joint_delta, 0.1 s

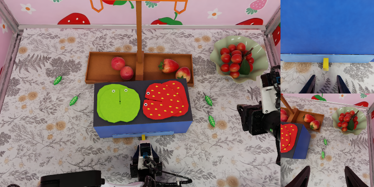R joints -8 52 62 -57 -12 -14, 251 -303 265, 70 12 -71, 18 -98 0, 62. L joints -85 118 60 -27 -66 -85, 184 -13 41, 91 5 -41, 6 -100 1, 38. Camera 5 -6 867, 43 1 -90, 0 -100 -1

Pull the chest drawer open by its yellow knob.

R500500500501500500500 L523504481572504556499
